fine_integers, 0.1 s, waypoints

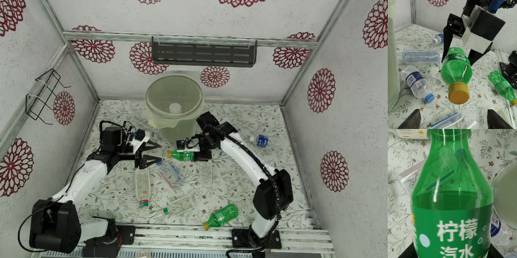R 305 -30 173, 6 48 -88, 98 13 13, 57. L 283 118 214, 18 -95 -26, -95 -24 22, 70. Camera -92 -26 956, 56 0 -83, 2 -100 2
30464,-2996,17298,-18125,-21350,-5999,5709,28294,11788,21399,16568,-10779,10449,7000

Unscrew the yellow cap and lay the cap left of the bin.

30512,-3030,17358,-18073,-21404,-5970,3587,27939,9112,19990,15996,-12150,11354,6964
